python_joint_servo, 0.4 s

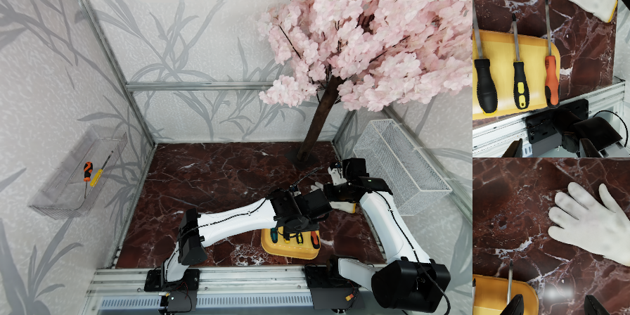R joints -6 67 60 -58 -2 -5, 269 -329 178, 41 -1 -91, -1 -100 1, 49. L joints -76 116 118 -62 -5 -74, 131 -177 223, 18 -46 -87, -6 -89 46, 44. Camera -121 63 886, 64 -1 -77, -2 -100 0
right.servo_j([-0.100, 1.171, 1.049, -1.014, -0.033, -0.090])
right.gripper.move(0.049)
left.servo_j([-1.335, 2.022, 2.062, -1.090, -0.079, -1.300])
left.gripper.move(0.044)

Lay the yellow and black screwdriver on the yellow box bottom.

left.servo_j([-1.337, 2.036, 2.070, -1.101, -0.083, -1.299])
left.gripper.move(0.045)
